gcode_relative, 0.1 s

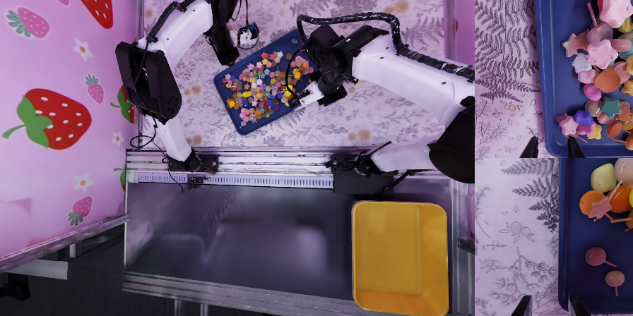R 220 -154 69, -3 0 -100, 90 44 -2, 29. L 367 148 70, -1 0 -100, -91 -42 1, 24. Camera 5 6 701, 2 17 -98, 1 -98 -17

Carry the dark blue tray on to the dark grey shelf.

T1 G91 G1 X0.1 Y0.4 Z-0.2 A0.0 B0.1 C-0.2 S27.7
T2 G91 G1 X0.0 Y0.0 Z0.0 A0.0 B0.0 C0.0 S24.2
